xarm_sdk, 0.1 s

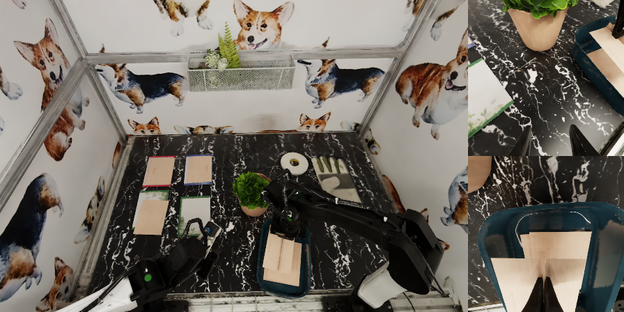R 201 -99 98, 3 3 -100, -28 -96 -4, 2. L 155 128 129, 58 -49 -65, -64 -77 1, 41. Camera -121 66 894, 64 -1 -77, -2 -100 -1
right.set_servo_cartesian([201.2, -99.3, 98.3, -177.9, -1.1, -16.2])
right.set_gripper_position(20)
left.set_servo_cartesian([155.1, 128.1, 128.6, 179.0, -49.2, -38.8])
left.set_gripper_position(377)

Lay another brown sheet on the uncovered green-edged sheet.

right.set_servo_cartesian([178.1, -45.0, 117.3, -180.1, 0.4, -35.8])
right.set_gripper_position(0)
left.set_servo_cartesian([140.4, 115.5, 139.2, 180.2, -49.3, -37.7])
left.set_gripper_position(387)
